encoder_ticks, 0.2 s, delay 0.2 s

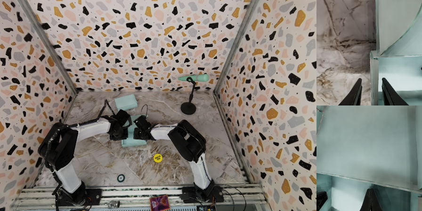R joints 45 117 69 -7 -3 44, 339 42 16, 38 43 -82, 13 -90 -41, 0. L joints -31 104 64 -39 -6 -37, 314 139 33, 22 -2 -97, 12 -99 4, 29. Camera -142 -67 858, 66 -3 -75, -2 -100 1
2561,3381,2835,1966,2019,2547,0,1700,3226,2777,1599,1978,1623,29

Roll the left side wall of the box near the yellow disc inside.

2561,3387,2836,1949,2020,2551,0,1706,3188,2886,1453,1979,1631,30
